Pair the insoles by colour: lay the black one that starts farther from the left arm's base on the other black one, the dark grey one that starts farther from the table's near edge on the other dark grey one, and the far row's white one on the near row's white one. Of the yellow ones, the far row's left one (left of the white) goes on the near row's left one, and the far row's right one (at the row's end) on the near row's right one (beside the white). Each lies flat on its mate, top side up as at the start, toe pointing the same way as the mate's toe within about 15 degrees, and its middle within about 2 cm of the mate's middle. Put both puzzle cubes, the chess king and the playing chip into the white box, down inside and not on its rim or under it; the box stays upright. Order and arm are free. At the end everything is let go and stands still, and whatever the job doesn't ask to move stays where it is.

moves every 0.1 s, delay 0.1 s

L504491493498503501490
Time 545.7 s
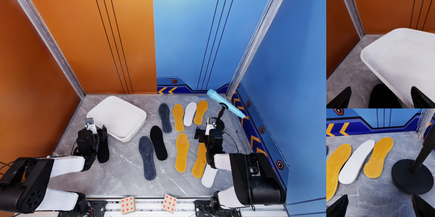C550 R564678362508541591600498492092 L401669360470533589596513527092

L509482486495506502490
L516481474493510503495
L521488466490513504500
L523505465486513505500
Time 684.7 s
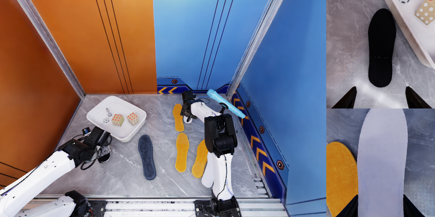C550 R545686396515587547596498472056 L417668324474587542585500553076

R501502499
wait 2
R501491496
R501480492500501500490
R504473480500502500490
R507466469501504500490
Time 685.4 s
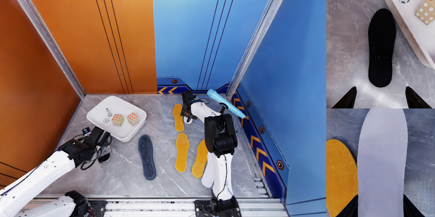C550 R545686394516588546596497472056 L417668324474587542585500553076

R508464466502505500490
R509470464502505500490
R510479462502506499490
R511487456501506498490
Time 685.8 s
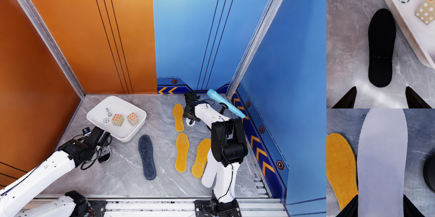C550 R548678382516588545595499468056 L417668324474587542585500553076

R507488470501505498490
R507487472503505499490
R508487470504506499490
R511491459503507498490
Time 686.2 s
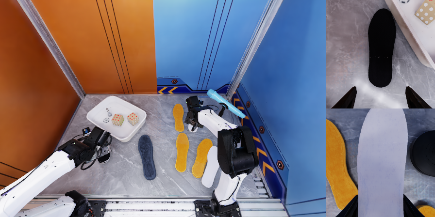C550 R550678370518588543594497465056 L417668324474587542585500553076

R508488472503506498490
R508488474504506499490
R509490470503507499490
R511494459502507498490
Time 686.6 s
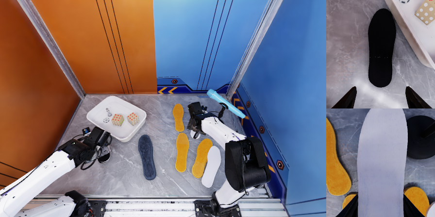C550 R553676359521588543592498461056 L417668324474587542585500553076

R508492470502506498490
R509492470502506498490
R511494467502507498490
R513496457501507497490
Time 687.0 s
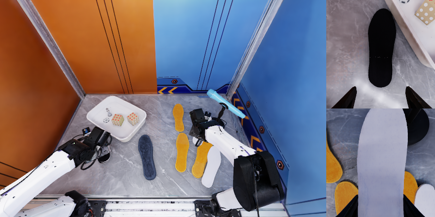C550 R554675349522588543590498457056 L417668324474587542585500553076

R511494467501506497490
R511494468501506498490
R512496464500507498490
R513498454499507497490
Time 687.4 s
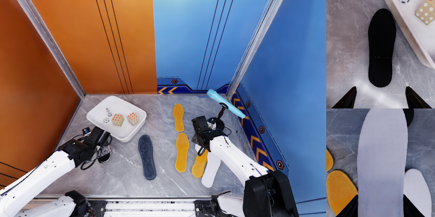C550 R557674338524587543588499453056 L417668324474587542585500553076

R511497465499506497490
R512498465499506497490
R514501462499507497490
R515502453498507496490
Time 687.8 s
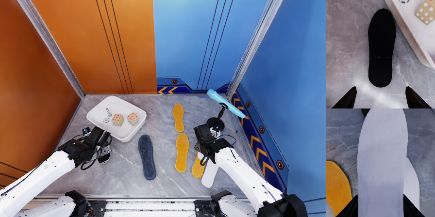C550 R559674327525587543586500449056 L417668324474587542585500553076

R513500463498506496490
R514503464498505496490
R515509461498505496490
R516512453498505496490
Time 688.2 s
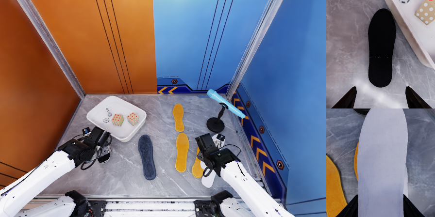C550 R561675316527587542585500447056 L417668324474587542585500553076

R514507465498504496490
R513515474498504496490
R512521481498504496490
R510526482498503496490
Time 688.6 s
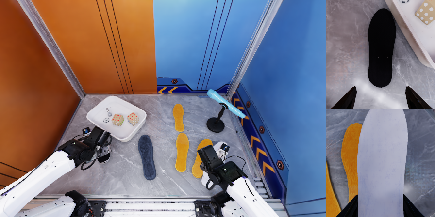C550 R563680306527587541584500445056 L417668324474587542585500553076

R508520490500503496490
R505514498502502497490
R504511502503502497490
R504507503503502498490
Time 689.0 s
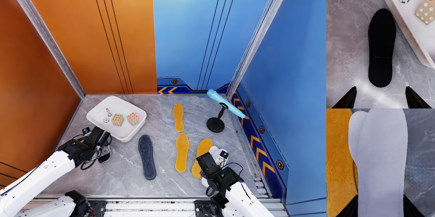C550 R564687303528588539583497445056 L417668324474587542585500553076

R504505504503502498490
R504505504502502498490
R504506502502502497490
R504505501501501497490
